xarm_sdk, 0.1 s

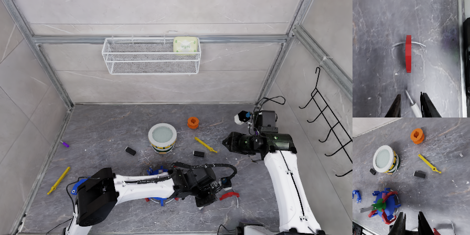R 297 -256 245, 51 40 -76, 6 -90 -43, 18. L 162 -206 76, 7 -62 -79, -99 -11 0, 24. Camera -120 -51 885, 65 -1 -76, -2 -100 0
right.set_servo_cartesian([297.1, -255.5, 245.3, -150.2, -29.1, -11.8])
right.set_gripper_position(171)
left.set_servo_cartesian([162.1, -205.9, 76.2, -180.0, -38.2, -83.9])
left.set_gripper_position(231)

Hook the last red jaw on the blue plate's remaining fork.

right.set_servo_cartesian([298.3, -251.0, 250.3, -148.8, -30.3, -11.6])
right.set_gripper_position(168)
left.set_servo_cartesian([164.8, -219.1, 67.3, -179.6, -37.1, -84.3])
left.set_gripper_position(235)
